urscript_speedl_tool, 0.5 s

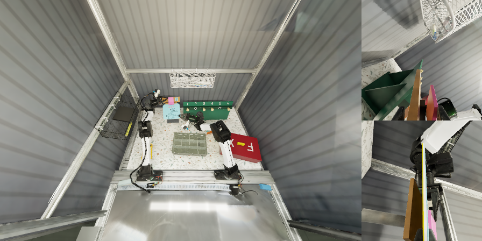R -22 716 609, -97 -11 22, 2 -92 -39, 4. L -144 636 759, 95 -14 28, 5 -82 -57, 32. Camera 897, -1 79 61, 100 2 0

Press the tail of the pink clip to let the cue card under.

speedl(in_tool([0.000, -0.022, 0.001, -0.06, -0.01, -0.18]), a=5) # right
rq_move(255) # right
speedl(in_tool([0.003, 0.011, -0.007, 0.00, 0.01, 0.01]), a=5) # left
rq_move(136) # left
